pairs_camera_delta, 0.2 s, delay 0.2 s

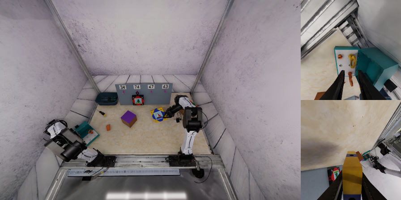R 127 146 892, -72 56 41, -29 30 -91, 30. L -580 310 784, -4 61 79, -83 -46 31, 29. Camera 893, 0 -66 -75

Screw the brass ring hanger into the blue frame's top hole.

R: position x=+0 y=+0 z=+0 grip=-30 | L: position x=-10 y=+19 z=+28 rotation rx=+3.2 ry=-4.8 rz=-11.6 grip=-1
